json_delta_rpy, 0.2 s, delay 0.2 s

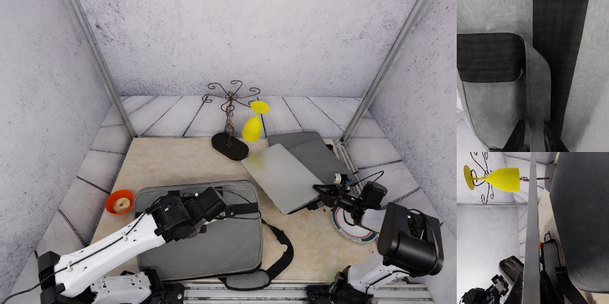R 334 -277 147, 55 83 -9, -5 -8 -100, 13. L 207 159 228, 63 3 -78, -77 -9 -63, 17. Camera -128 63 876, 66 0 -75, 0 -100 1

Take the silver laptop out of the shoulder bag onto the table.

{"right": {"position": {"x": 0.6, "y": -0.2, "z": 0.4}, "rotation": {"roll": 0.0, "pitch": -0.1, "yaw": 0.0}, "grip": 0.00}, "left": {"position": {"x": 16.4, "y": 1.1, "z": -16.4}, "rotation": {"roll": -0.8, "pitch": 4.8, "yaw": -0.5}, "grip": 0.03}}
